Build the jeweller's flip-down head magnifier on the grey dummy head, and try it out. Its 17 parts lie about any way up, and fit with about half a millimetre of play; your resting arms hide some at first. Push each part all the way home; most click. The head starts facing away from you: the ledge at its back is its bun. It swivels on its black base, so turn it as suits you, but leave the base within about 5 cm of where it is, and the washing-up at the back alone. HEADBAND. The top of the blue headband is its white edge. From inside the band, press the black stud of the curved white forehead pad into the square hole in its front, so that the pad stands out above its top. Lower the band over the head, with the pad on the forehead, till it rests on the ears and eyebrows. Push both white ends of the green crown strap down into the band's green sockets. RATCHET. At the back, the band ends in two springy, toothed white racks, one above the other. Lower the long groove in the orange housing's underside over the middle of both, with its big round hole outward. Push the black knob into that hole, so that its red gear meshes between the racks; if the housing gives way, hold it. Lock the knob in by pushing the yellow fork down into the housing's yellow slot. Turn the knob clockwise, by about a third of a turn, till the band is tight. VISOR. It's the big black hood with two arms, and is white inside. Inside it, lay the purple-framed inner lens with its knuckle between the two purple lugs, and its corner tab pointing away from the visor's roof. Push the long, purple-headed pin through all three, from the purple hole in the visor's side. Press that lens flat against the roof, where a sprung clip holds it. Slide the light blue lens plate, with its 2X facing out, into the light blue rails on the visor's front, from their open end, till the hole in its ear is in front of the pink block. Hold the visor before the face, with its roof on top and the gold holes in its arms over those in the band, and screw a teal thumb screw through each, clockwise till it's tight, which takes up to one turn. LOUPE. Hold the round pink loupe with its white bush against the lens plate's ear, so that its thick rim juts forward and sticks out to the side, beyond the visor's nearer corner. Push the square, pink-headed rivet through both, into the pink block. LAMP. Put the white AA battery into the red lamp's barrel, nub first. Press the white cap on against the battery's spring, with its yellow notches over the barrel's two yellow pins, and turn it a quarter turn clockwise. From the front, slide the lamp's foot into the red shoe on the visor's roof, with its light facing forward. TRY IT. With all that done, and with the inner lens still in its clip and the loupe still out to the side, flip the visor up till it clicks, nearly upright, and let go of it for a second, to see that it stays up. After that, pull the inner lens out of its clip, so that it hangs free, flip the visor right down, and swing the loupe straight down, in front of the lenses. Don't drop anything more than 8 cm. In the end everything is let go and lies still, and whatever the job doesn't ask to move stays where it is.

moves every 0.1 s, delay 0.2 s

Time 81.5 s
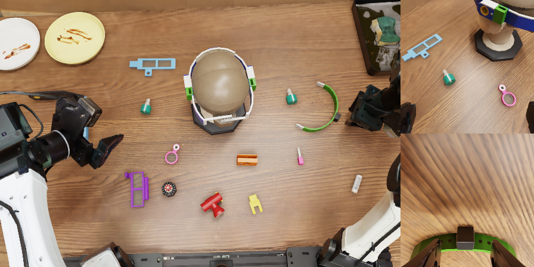C571 R594715333478597509454498411041 L445669314555559559573499432089

R494487507504501502500
R495489507504500502500
R495493505503500502500
R496497503
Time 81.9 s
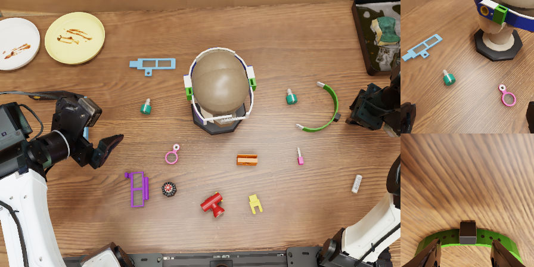C571 R594713334479597511452500412041 L445669314555559559573499432089

R497499501
R498499501
hold
hold
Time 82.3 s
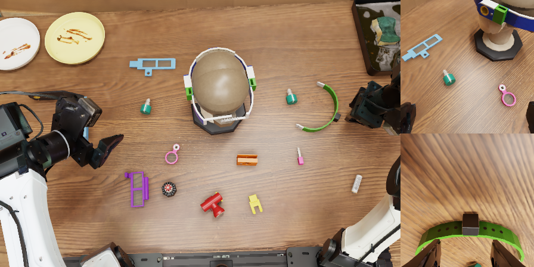C571 R593712335478597513452500412041 L445669314555559559573499432089

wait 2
R498509500
R497515501
R495521499498500500500
R493525493495501501500
